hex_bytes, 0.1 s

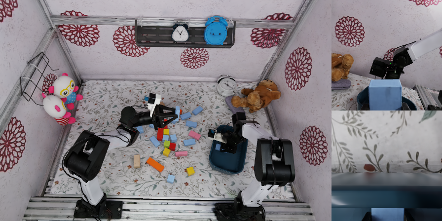R 296 958 439, -24 97 8, 35 1 94, 32. L 40 705 473, 98 -17 8, 3 -25 -97, 28. Camera 981, 0 82 57, 100 -1 0

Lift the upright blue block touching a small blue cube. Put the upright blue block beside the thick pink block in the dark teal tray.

800800800800800800915800800800800800800C1F
